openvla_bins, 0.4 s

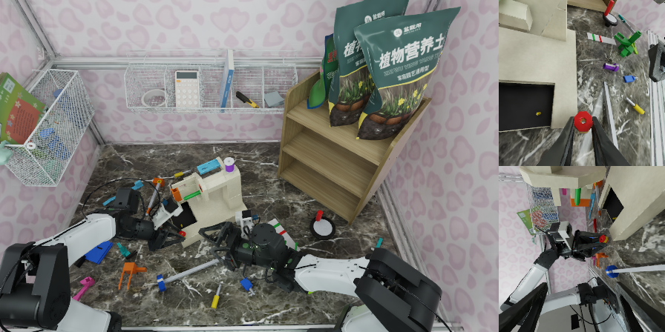R -107 202 759, -92 -12 38, 19 71 68, 94. L -212 213 865, 76 30 58, 42 45 -79, 21. Camera 879, -1 -64 -77

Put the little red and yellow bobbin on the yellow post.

128 128 128 128 128 128 255 120 118 149 157 150 123 0
